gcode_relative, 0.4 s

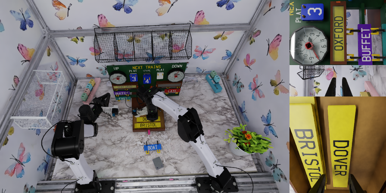R 373 -4 40, -3 -2 -100, 100 -1 -3, 39. L 463 250 172, 88 -47 -1, -1 0 -100, 9. Camera -89 36 945, 57 0 -82, -3 -100 -2

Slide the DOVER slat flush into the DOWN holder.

T1 G91 G1 X0.5 Y0.0 Z-8.3 A0.3 B-0.1 C0.4 S38.9
T2 G91 G1 X0.0 Y0.0 Z0.0 A0.0 B0.0 C0.0 S8.4
